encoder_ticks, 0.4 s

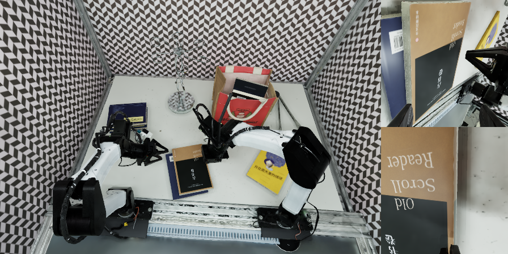R joints 50 103 69 -46 -11 37, 202 -8 54, -5 25 -97, 24 -94 -25, 0. L joints 3 62 31 -43 53 -26, 194 181 111, 20 -79 -58, 27 -52 81, 51. Camera -170 45 867, 55 3 -83, 6 -100 0
2620,3216,2828,1529,1921,2467,0,2087,2752,2402,1559,2650,1753,51

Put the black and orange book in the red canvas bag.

2626,3232,2833,1524,1921,2468,0,1927,2789,2361,1685,2657,1706,51
